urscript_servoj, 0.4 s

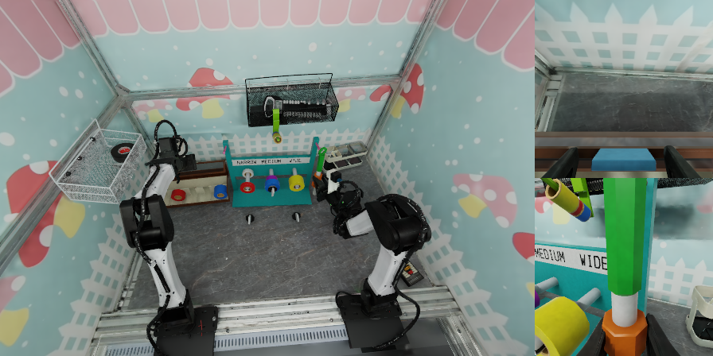R joints 8 107 32 81 -15 3, 444 -204 183, 92 37 9, 38 -93 -1, 31. L joints 6 122 105 -26 3 3, 587 365 172, 73 4 -68, 6 -100 0, 70. Camera -96 34 852, 64 -3 -77, -7 -100 -1
servoj([0.1366, 1.8692, 0.5538, 1.4156, -0.2597, 0.0444]) # right
rq_move(172) # right
servoj([0.1013, 2.1373, 1.8350, -0.4458, 0.0446, 0.0456]) # left
rq_move(64) # left

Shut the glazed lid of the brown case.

servoj([0.1369, 1.8700, 0.5524, 1.3960, -0.2589, 0.0466]) # right
rq_move(255) # right
servoj([0.1016, 2.1392, 1.8394, -0.4393, 0.0469, 0.0434]) # left
rq_move(63) # left
